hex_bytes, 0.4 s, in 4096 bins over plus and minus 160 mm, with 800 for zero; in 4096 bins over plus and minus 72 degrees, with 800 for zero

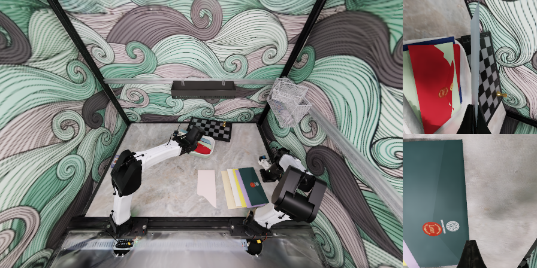R 371 754 283, -6 100 -1, 99 6 11, 0. L -51 639 519, 1 60 80, 38 -74 55, 2. Camera 801, 0 76 65, 100 0 0

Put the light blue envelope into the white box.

8038057FC800800800FFF75662F8FD8387E283FFFF
